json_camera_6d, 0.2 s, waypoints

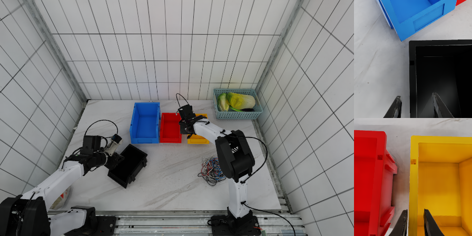R 67 60 987, 1 12 99, 100 -1 -1, 24. L -286 191 864, 35 12 93, 84 40 -36, 40. Camera 878, 0 -63 -78
{"right": {"position": [0.067, 0.060, 0.987], "rotation": [-0.008, -0.993, 0.119, 1.000, -0.009, -0.007], "gripper": 0.024}, "left": {"position": [-0.286, 0.191, 0.864], "rotation": [0.421, -0.907, -0.036, 0.839, 0.404, -0.365], "gripper": 0.040}}

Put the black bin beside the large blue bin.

{"right": {"position": [0.066, 0.048, 0.973], "rotation": [-0.006, -0.993, 0.121, 1.000, -0.007, -0.005], "gripper": 0.024}, "left": {"position": [-0.282, 0.189, 0.885], "rotation": [0.411, -0.909, -0.065, 0.846, 0.407, -0.344], "gripper": 0.040}}
